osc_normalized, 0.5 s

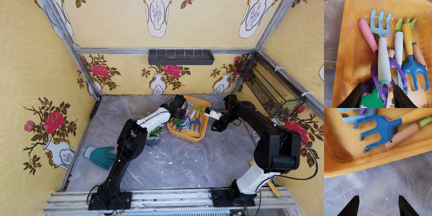R 360 -289 110, 16 19 -97, 77 -64 1, 56. L 468 -85 98, 50 -39 -77, -40 -90 20, 42. Camera -60 56 796, 64 -2 -77, -2 -100 0

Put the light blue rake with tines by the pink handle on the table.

[0.000, 0.000, 0.000, 0.000, 0.000, 0.000, -0.26, 0.183, -0.165, -0.253, -0.023, 0.014, 0.031, 0.08]
